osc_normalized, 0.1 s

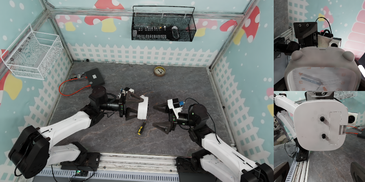R 168 -70 247, 7 100 -1, 97 -7 -23, 94. L 185 8 288, -7 -100 1, 21 -1 98, 92. Camera -130 19 875, 57 1 -82, 5 -100 2

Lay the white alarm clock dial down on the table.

[0.010, 0.028, 0.001, 0.000, -0.003, 0.008, -1.00, 0.000, 0.000, 0.000, 0.000, 0.000, 0.000, -0.11]
